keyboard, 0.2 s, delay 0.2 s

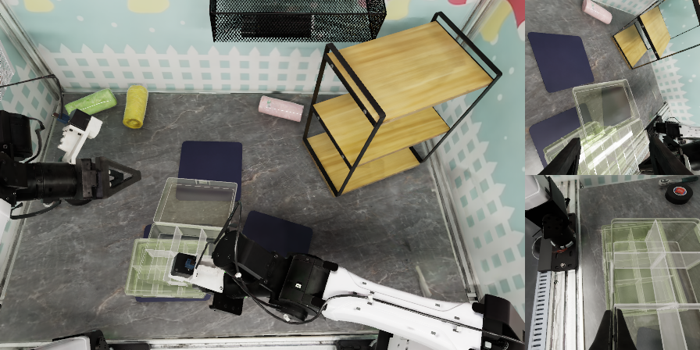R -89 676 128, -73 68 6, 11 3 99, 1. L -228 570 297, 72 58 37, 69 -66 -30, 64. Camera 863, 4 88 47, 100 -4 0

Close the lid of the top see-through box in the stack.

R> a2 f7 w1 x1
